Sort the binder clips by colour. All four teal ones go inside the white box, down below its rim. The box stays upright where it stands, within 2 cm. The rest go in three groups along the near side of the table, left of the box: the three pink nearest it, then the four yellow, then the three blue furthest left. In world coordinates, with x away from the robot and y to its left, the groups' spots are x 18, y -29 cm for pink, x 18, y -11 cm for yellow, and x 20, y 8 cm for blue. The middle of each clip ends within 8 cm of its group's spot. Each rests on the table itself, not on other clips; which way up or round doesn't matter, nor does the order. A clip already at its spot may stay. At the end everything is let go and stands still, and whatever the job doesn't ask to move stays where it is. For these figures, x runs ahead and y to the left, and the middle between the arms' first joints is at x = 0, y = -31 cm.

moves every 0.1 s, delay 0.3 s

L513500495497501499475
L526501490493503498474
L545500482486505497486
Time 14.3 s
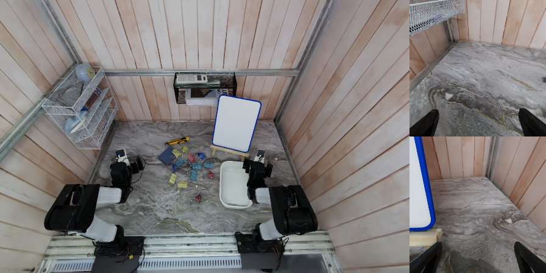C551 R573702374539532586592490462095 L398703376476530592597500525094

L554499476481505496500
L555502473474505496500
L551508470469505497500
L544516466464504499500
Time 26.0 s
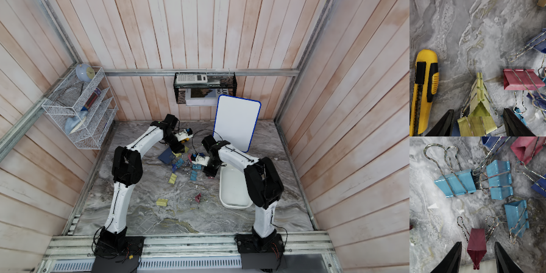C551 R505714360480598508536500593045 L466714400536592517545499411057

R502508496 L501506498
R502506496499502500460 L501504497500499501460
R503506495498502499460 L501503497499499501460
R503506495498502499476 L501503496499499501462
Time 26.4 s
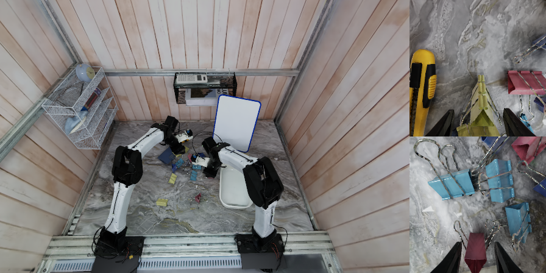C551 R504717360479597509536499593045 L466716400536591518545500411057

R503506495498502499476 L500504495498499502475
R503506495498502499476 L499504496499498502475
R503506495 L498503497499498502475
R504493493 L500502499
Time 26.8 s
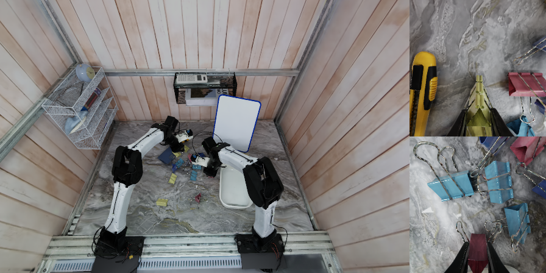C551 R504717361479597510536498593025 L466716401537591519545500411026

R505480491 L503501500
R505464490 L506499501
R504448491 L507498502
R500441487 L506497503
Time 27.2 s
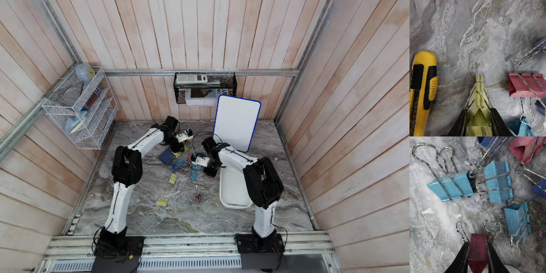C551 R504717360479597510538499593025 L466716401537591519546500411026

R498442480503500502490 L504495502
R498455469 L503484501
R499466464 L502473500
R500478475 L502458499
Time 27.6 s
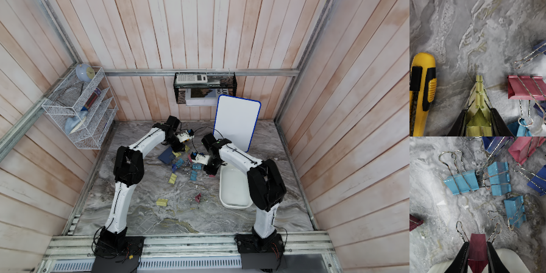C551 R505707358480598508538500593025 L467716401535592519547500412026

R503487486 L501449498
R504491496 L498450491
R504492499 L494454484
R503492499 L490465476
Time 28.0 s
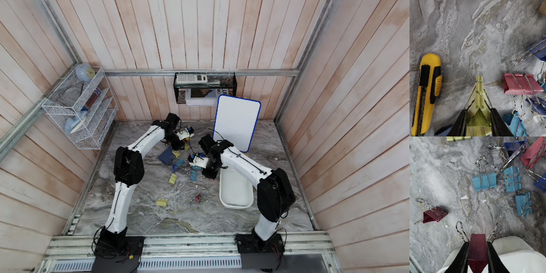C551 R503699348480598508536500593025 L467710401534592518547500412026

R503492499 L488464475
R502492500 L492466484503501498490
R502492500 L497470494505501498490
R501493501 L501477501505502498490
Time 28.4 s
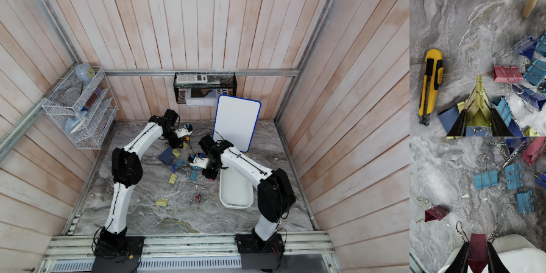C551 R503699348481598507537500593025 L466703397533593516548498412026

R500495502 L502483501504502498490
R500498502 L501483501504502498490
R499499502 L501483501504502498490
R499499502 L502483501504502498490
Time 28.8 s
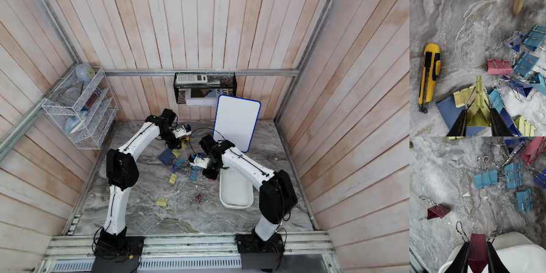C551 R504697347480598508537500593025 L464699393533593516548498412026

R499499502 L502484501504501498490
R499499502 L502487501503501498490
R499499502 L502492501
R499499501 L502497501
